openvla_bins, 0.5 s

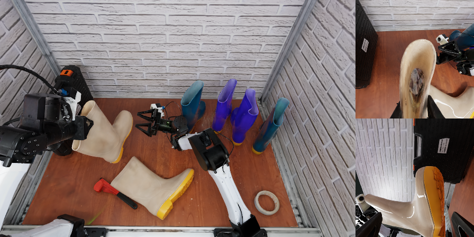R -173 9 902, -97 -20 -17, -25 57 78, 94. L -301 15 656, 16 -15 98, 99 4 -15, 27. Camera 892, 1 -62 -78

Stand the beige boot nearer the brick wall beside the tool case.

128 128 127 128 128 128 255 127 128 128 128 128 128 0
